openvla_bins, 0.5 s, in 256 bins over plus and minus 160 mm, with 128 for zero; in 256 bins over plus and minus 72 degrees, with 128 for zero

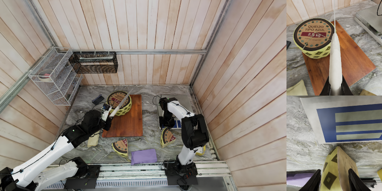R 158 236 861, -2 80 61, 100 4 -2, 44. L -206 140 761, 36 -19 91, 90 35 -28, 15. Camera 890, 0 -63 -77

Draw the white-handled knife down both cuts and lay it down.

126 88 100 139 120 125 117 175 140 124 128 108 101 0
